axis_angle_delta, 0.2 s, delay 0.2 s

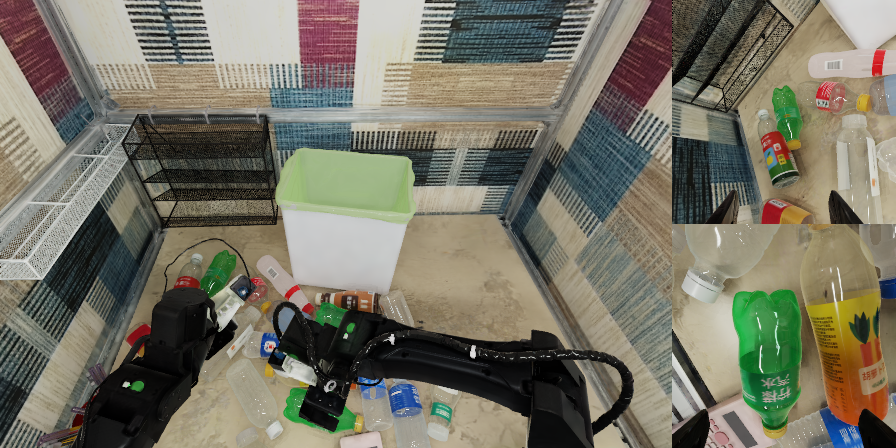R 170 60 115, 8 17 -98, 93 -36 1, 93. L 292 269 239, 85 6 -52, -37 -64 -67, 54. Camera -64 62 804, 70 -5 -71, -5 -100 1

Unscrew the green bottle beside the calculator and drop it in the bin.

right position: -0.9 0.2 -0.4; rotation: -0.68 0.43 0.59 3.4
left position: -0.2 0.0 1.0; rotation: 0.73 -0.57 -0.38 1.2; gripper: 5.4
